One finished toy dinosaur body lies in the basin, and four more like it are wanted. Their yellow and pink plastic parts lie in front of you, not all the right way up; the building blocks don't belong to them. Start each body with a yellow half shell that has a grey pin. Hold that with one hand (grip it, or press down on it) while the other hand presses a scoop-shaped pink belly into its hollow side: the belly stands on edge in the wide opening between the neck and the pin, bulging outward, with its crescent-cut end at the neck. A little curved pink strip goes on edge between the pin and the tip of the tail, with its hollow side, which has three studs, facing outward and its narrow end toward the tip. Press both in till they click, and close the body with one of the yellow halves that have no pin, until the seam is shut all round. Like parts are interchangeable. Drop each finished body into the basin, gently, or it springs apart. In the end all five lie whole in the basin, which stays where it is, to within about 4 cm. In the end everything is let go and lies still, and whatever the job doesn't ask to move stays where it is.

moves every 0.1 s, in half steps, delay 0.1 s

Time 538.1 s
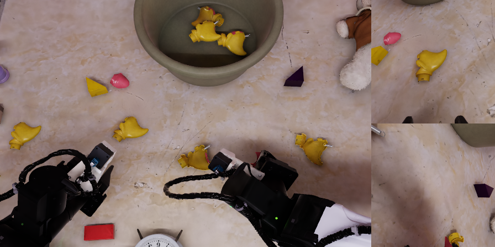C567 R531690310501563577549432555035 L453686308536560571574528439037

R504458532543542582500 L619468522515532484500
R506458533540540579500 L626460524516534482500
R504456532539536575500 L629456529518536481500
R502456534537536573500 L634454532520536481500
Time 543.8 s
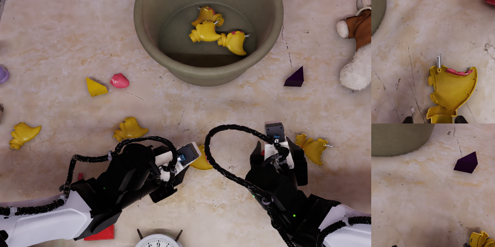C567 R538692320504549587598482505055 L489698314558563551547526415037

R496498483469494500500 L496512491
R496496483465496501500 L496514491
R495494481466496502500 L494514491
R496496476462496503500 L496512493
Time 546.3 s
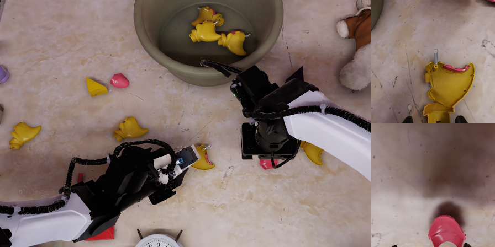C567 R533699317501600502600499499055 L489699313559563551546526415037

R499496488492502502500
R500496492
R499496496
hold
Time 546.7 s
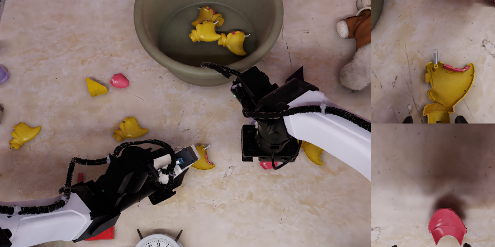C567 R533699315501600498600499499055 L489699313559563551546526415037

hold
hold
hold
L498506500509504496500
L496514499518510491500
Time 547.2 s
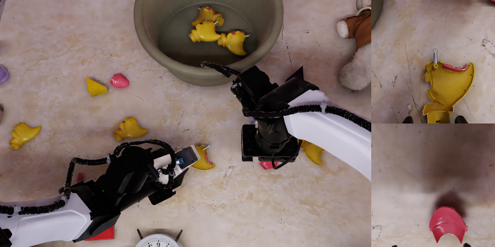C567 R533699315500600498600500498055 L489699313559563551546526415037

L493520498526516487500
L491514498531520482500
L504492509528516481500
L513484511523510484500
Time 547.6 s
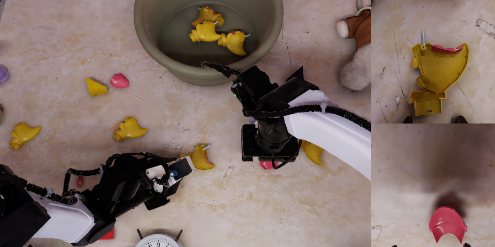C567 R533699315500600498600500498055 L487706311564558551541531414037

L512492507514506490500
L508498506511504493500
L505498503507502494500
hold
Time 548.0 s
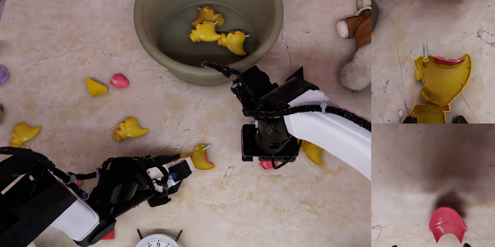C567 R533699315500600498600500498055 L489706313568551553540535415037

hold
hold
hold
hold
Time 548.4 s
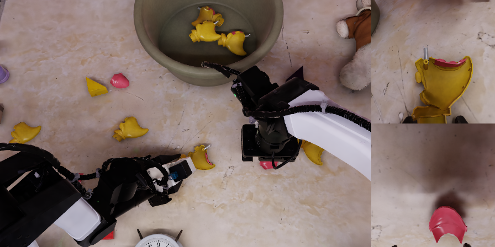C567 R533699315500600498600500498055 L489706313568550553540535415037

L497500497
L497500497
L497500497
hold
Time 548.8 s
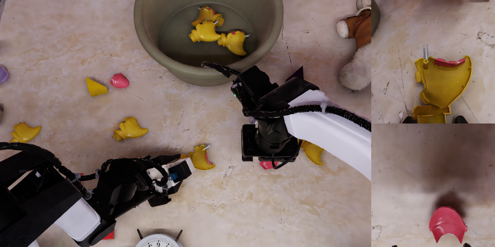C567 R533699315500600498600500498055 L489706313569550553540535415037

hold
hold
R508500500502486500495
R517500496502470500495
R517512496501472498490
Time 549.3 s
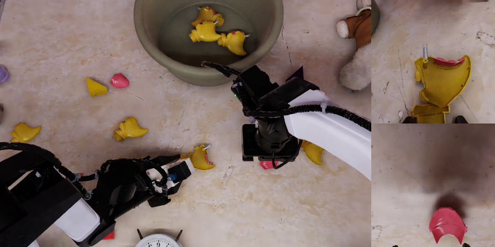C567 R533699316500600498600500501053 L489706313569550553540535415037

R515524492500480498490
R508528492500488500490
R506530492500494500490
R506528492500496498490
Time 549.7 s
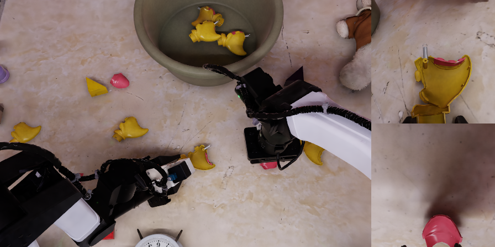C567 R535702316500600499600500509038 L489706313569550553540535415037

R504526493500496498493
R504526493
R506526490
R506526490
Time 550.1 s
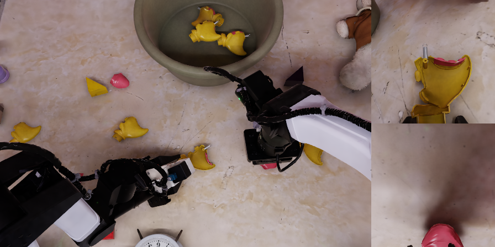C567 R535704316500600500600500510030 L489706313569550553540535415037

R506524490
R507522488
R507520488
R507518488
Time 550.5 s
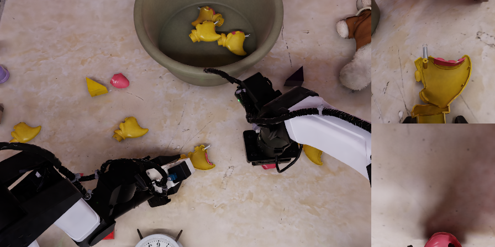C567 R535706316499600500600501510030 L489706313569550553540535415037

R507516488
R507514488495498497500
R509514485495498497500
R509514485495498497500
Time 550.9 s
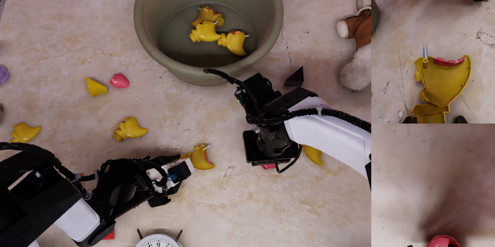C567 R534706316499600500600501510030 L489706313569550553540535415037

R509512485495498497500
R507510488
R504506493
R501504496
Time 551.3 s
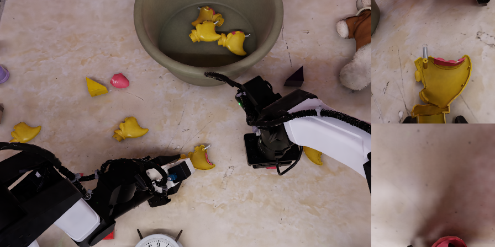C567 R535707315500600499599500510030 L489706313569550553540535415037

R501502498
hold
R500500500500500500495 L500500500500500500495
R500500500500500500495 L500500500500500500495
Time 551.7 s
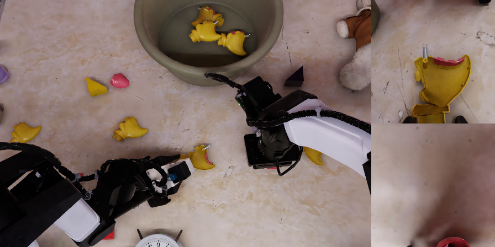C567 R536708315501600499599500511029 L489706313569550553540535415036

R498498500500500500494 L500500502500500500494
R498498500500500500494 L500500502500500500494
R498496500500500500494 L500500502500500500494
R498494499500500502494 L500498502500500500494
